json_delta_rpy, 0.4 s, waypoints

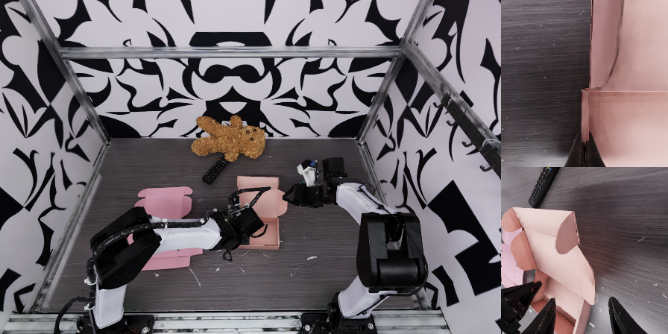R 363 -204 116, 35 59 -72, 22 -80 -56, 51. L 287 -14 34, 54 -2 -84, -5 -100 -1, 4. Camera -120 -52 878, 63 -2 -78, -1 -100 1

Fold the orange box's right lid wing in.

{"right": {"position": {"x": 7.7, "y": 6.1, "z": -29.0}, "rotation": {"roll": 2.7, "pitch": -0.5, "yaw": 2.3}, "grip": 0.55}, "left": {"position": {"x": -2.6, "y": 1.9, "z": -2.9}, "rotation": {"roll": 0.8, "pitch": 1.0, "yaw": -0.1}, "grip": 0.00}}
